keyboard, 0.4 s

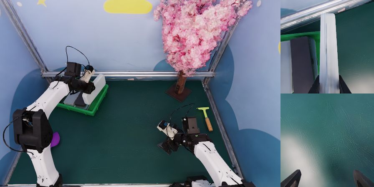R 137 790 367, -55 75 38, 56 0 83, 91. L -271 707 638, 25 78 58, 93 -2 -37, 26. Camera 891, 1 76 65, 100 -2 0

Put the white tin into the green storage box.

L> f3 q2 l1 x11
